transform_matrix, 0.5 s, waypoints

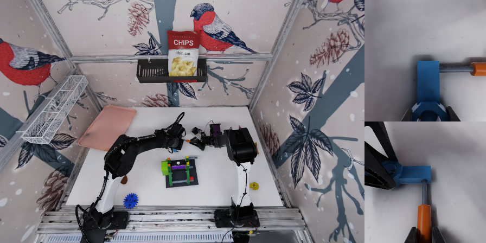R 432 -117 13, 29 82 -49, 94 -34 -3, 13. L 414 -23 20, 45 -17 -87, -35 -94 0, 34. Camera -127 -58 881, 64 0 -77, -1 -100 -1
right matrix: 0.195 0.938 0.285 0.432 0.450 -0.344 0.824 -0.117 0.872 -0.033 -0.489 0.013; gripper: 0.013
left matrix: 0.818 -0.354 0.453 0.414 -0.308 -0.935 -0.174 -0.023 0.485 0.003 -0.874 0.020; gripper: 0.034

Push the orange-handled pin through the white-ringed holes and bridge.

right matrix: 0.198 0.937 0.287 0.425 0.457 -0.348 0.819 -0.138 0.867 -0.031 -0.497 0.014; gripper: 0.000
left matrix: 0.818 -0.354 0.452 0.414 -0.308 -0.935 -0.175 -0.023 0.485 0.004 -0.875 0.019; gripper: 0.000
